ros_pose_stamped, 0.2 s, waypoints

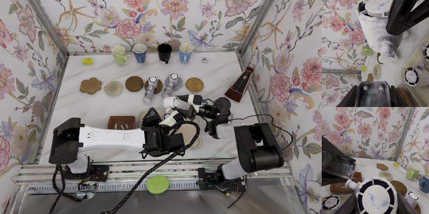R 273 -83 207, 19 98 5, 96 -20 22, 53. L 223 10 195, 94 14 -31, -23 -40 -89, 43. Camera -137 -41 878, 50 3 -87, 7 -100 0
right_pose: {position: {x: 0.2734, y: -0.0827, z: 0.2068}, orientation: {x: -0.480, y: -0.493, z: -0.607, w: 0.397}}
right_gripper: {position: 0.0526}
left_pose: {position: {x: 0.2233, y: 0.0097, z: 0.1955}, orientation: {x: -0.699, y: 0.408, z: -0.459, w: 0.366}}
left_gripper: {position: 0.0425}

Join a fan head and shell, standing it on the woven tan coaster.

right_pose: {position: {x: 0.2656, y: -0.0738, z: 0.2217}, orientation: {x: -0.452, y: -0.497, z: -0.632, w: 0.387}}
right_gripper: {position: 0.0117}
left_pose: {position: {x: 0.2247, y: 0.0029, z: 0.2053}, orientation: {x: -0.708, y: 0.384, z: -0.483, w: 0.342}}
left_gripper: {position: 0.0000}
